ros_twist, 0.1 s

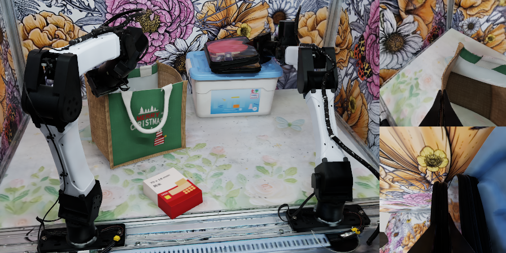R 679 -239 230, 78 62 -12, -7 -11 -99, 15. L 323 276 239, 55 51 -67, 66 -75 -3, 5. Camera -721 130 717, 86 -10 -50, -11 -99 0

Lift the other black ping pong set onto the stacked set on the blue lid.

right_twist: {linear: {x: 0.000, y: 0.000, z: 0.000}, angular: {x: 0.00, y: 0.01, z: -0.02}}
right_gripper: {position: 0.000}
left_twist: {linear: {x: 0.010, y: 0.052, z: -0.014}, angular: {x: 0.02, y: -0.02, z: 0.11}}
left_gripper: {position: 0.000}
